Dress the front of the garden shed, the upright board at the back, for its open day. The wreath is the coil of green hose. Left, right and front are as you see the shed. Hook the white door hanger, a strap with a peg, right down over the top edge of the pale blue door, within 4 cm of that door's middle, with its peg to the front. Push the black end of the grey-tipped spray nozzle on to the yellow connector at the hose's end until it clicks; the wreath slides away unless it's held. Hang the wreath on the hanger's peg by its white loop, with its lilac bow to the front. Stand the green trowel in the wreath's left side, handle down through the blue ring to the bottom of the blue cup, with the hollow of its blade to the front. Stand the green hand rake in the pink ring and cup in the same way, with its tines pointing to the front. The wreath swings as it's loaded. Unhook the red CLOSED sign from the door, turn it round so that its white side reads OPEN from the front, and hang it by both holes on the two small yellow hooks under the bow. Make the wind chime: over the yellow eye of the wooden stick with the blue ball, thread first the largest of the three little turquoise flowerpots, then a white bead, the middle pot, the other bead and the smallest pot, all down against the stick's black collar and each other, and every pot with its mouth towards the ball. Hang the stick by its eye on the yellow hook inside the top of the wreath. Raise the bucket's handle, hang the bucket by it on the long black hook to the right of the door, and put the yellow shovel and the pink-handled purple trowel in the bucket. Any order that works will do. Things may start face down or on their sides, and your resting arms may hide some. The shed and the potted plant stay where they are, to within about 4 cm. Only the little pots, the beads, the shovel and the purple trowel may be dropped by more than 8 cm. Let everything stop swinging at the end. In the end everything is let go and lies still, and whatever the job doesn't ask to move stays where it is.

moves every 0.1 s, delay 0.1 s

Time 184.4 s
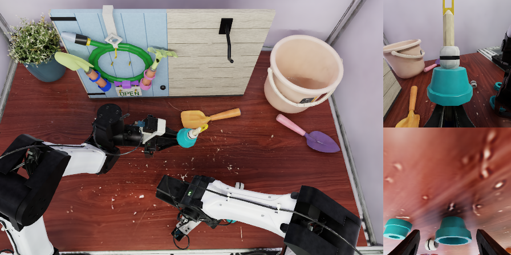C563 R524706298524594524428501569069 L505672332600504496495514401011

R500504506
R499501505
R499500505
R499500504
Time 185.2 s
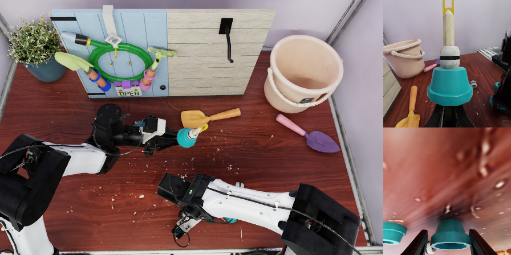C563 R524707299523594524429500570050 L505672332600504496495514401011

hold
hold
R499500499500500500460
R499500499500500500460
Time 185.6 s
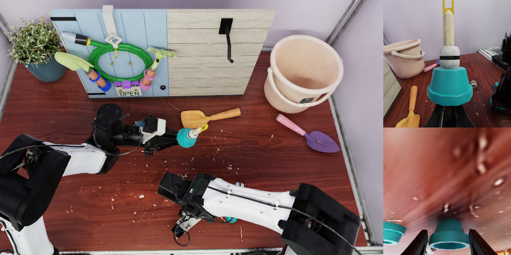C563 R524707299523594524429499570043 L505672332600504496495514401011

R499500499500500500460
R499500499500500500460
R500500499500500500460
hold
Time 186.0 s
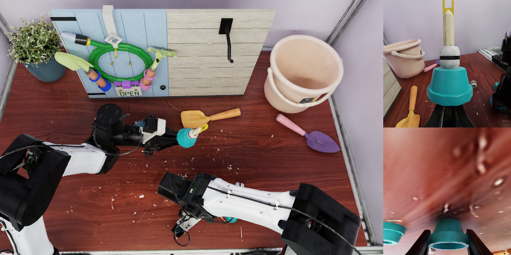C563 R524707299523594524429499570043 L505672332600504496495514401011

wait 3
R500483499
R499466499
R498458500505507506490
R497455502511514512490
R503467502517523518490
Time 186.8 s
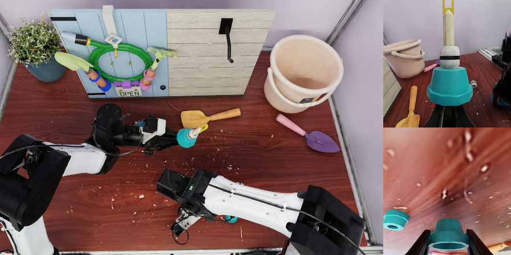C563 R523699300521594526432494574043 L505672332600504496495514401011

R507480503522529521490
R513489506524534524490
R512489510526536527490
R510484518528538531490
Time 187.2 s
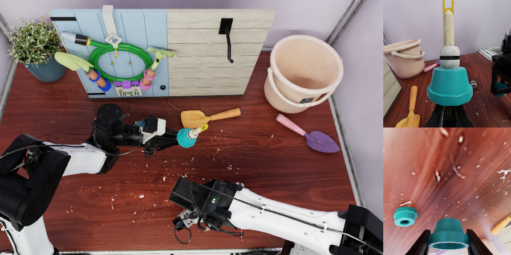C563 R529696299515592537454474585043 L505672332600504496495514401011

R509480522528539534490
R511481524527539535490
R512481526526540536490
R512483528525540537490
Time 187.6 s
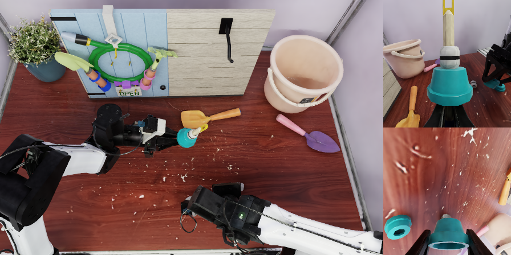C563 R535694302507583555501445583043 L505672332600504496495514401011

R511483530524541538490
R508485532522541539490
R506485533521540540490
R504487536520540541490
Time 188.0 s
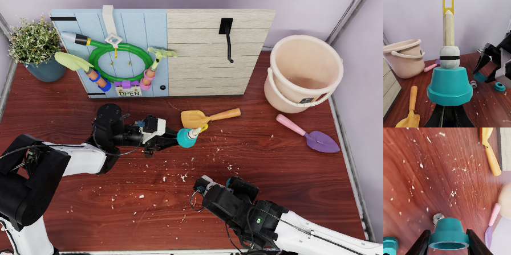C563 R541694308508575566547439564043 L505672332600504496495514401011

R502487538519539542490
R499489543518539544490
R496491547517538545490
R495496551516536545490
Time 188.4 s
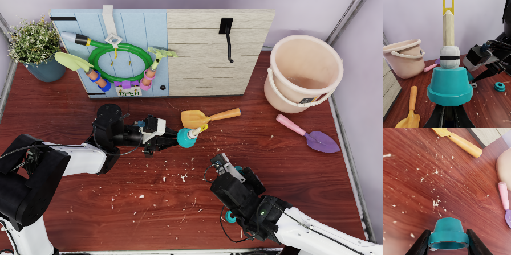C563 R545695318511570571584455531043 L505672332600504496495514401011

R492498554516534547490
R490504548515527541490
R488509541514520535490
R486509529513511526490
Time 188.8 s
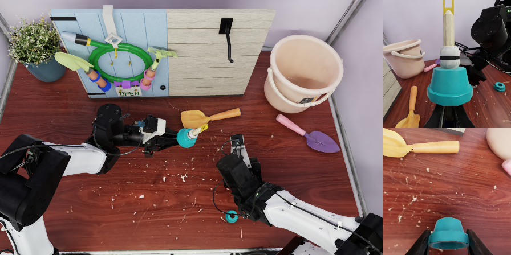C563 R547703329513569571599483499043 L505672332600504496495514401011

R487506522512506519490
R487499518512503514490
R489499514509502510490
R493498509506501508490
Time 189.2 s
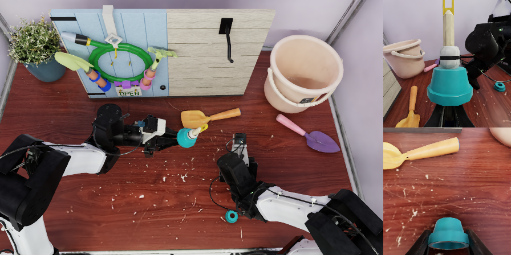C563 R545706333509565575600494493043 L505672332600504496495514401011

R495498505504500506490
R496498503502500505490
R496499503502500504490
R496499503502500504490
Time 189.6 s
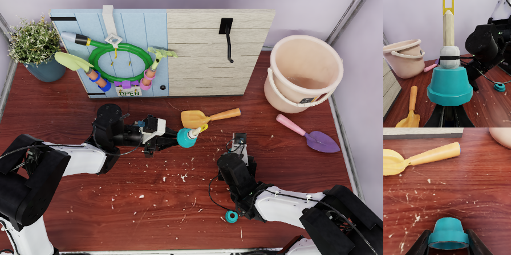C563 R544706334508564576600496493043 L505672332600504496495514401011

R497499503502500504490
R497499502501500503490
R498499501
R498499501
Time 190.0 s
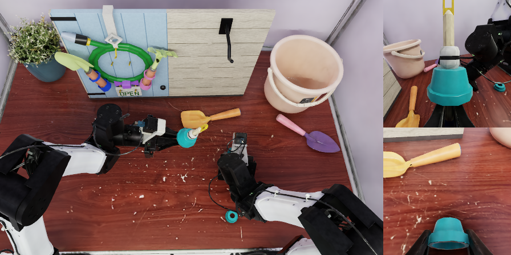C563 R544706334507564577600499493043 L505672332600504496495514401011

R499499501
hold
hold
hold
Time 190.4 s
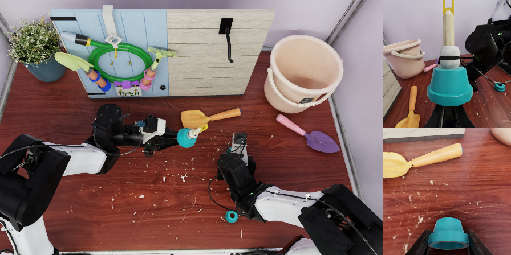C563 R543706334506564577600500493043 L505672332600504496495514401011

R500499501500500500522
R500499501500500500522
R500499501501500500520
R501498501
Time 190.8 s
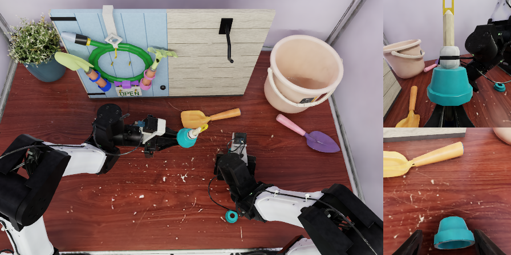C563 R543707334505564576600500494063 L505672332600504496495514401011

R502498501
R502497501
R502497501
R502497501
